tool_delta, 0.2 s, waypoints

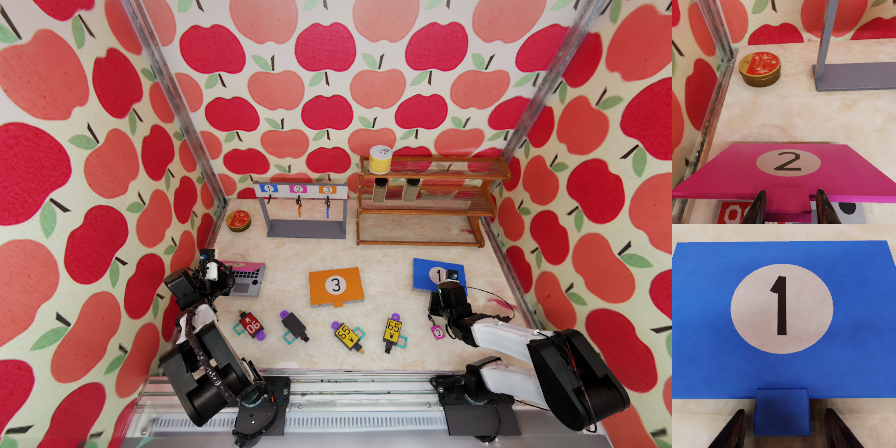R 353 870 401, 13 71 69, 98 0 -18, 52. L -358 762 448, 5 46 89, 100 0 -6, 30. Camera 889, 0 77 64, 100 0 0

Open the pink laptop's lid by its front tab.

R504499477500500499501 L509501508499485498490
